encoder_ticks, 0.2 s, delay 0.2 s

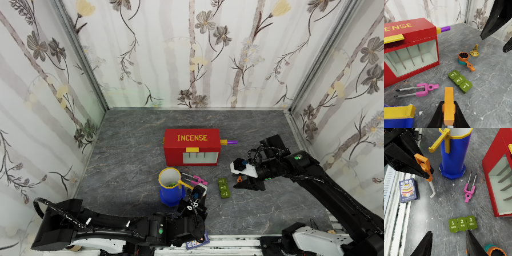R joints 23 67 58 -57 -42 -57, 187 -104 201, 1 73 -69, 100 -2 0, 41. L joints -87 63 28 -1 -50 -31, 142 24 161, 78 -50 -37, -53 -85 2, 12. Camera -123 75 891, 63 -2 -77, -1 -100 1
2312,2812,2705,1403,1575,1401,41,1055,2769,2372,2039,1480,1700,12

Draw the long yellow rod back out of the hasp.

2312,2812,2705,1403,1575,1401,42,1055,2760,2356,2049,1454,1698,0
